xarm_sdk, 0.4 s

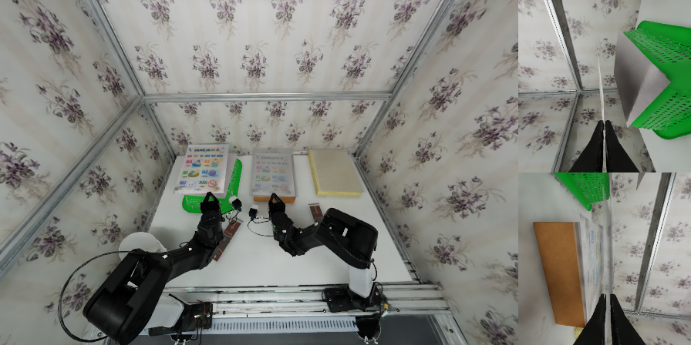R 386 -64 113, 100 0 -8, 8 2 100, 8. L 378 203 178, 98 18 -6, -6 0 -100, 2. Camera -40 43 786, 65 -6 -76, -10 -99 0
right.set_servo_cartesian([386.2, -63.9, 113.3, 94.3, 1.1, 89.9])
right.set_gripper_position(73)
left.set_servo_cartesian([378.5, 202.9, 177.7, -93.3, 0.8, -79.6])
left.set_gripper_position(15)

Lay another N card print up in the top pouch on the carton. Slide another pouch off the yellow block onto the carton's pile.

right.set_servo_cartesian([386.1, -69.1, 115.3, 93.8, 0.6, 88.9])
right.set_gripper_position(0)
left.set_servo_cartesian([378.5, 202.9, 177.4, -93.3, 0.8, -79.6])
left.set_gripper_position(0)
